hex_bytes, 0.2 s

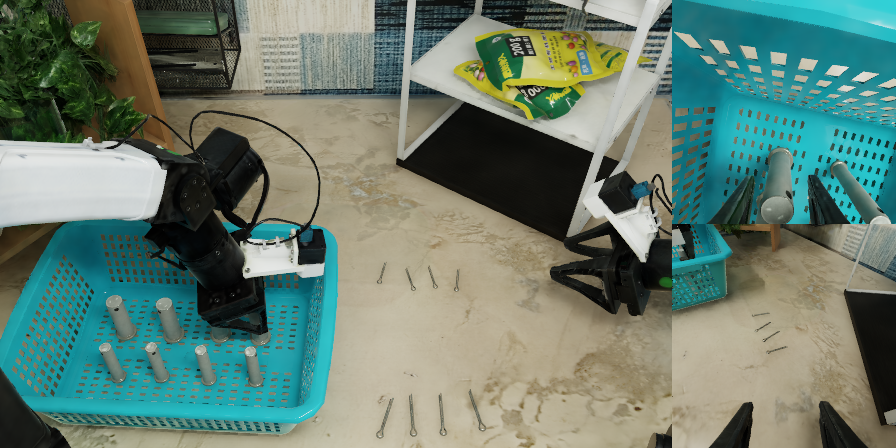R 265 610 524, -78 42 46, 51 1 86, 50. L -105 652 484, 32 95 5, 15 0 -99, 41. Camera 713, -1 72 69, 100 2 0

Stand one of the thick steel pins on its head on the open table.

8008008008008008007748038007FB800800800923
